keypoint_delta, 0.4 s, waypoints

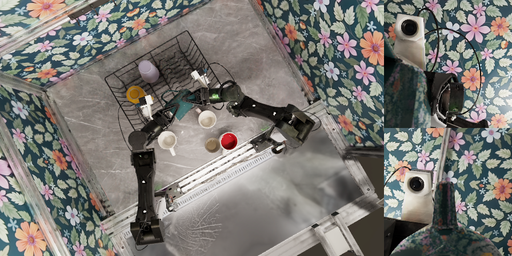R -32 941 163, -98 -15 -14, -16 98 12, 79. L -60 886 124, 72 1 69, 5 -100 -4, 41. Camera 1216, 0 100 5, 100 0 0

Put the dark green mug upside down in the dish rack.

R506496504495534505505452497 L499504500499500503500509498
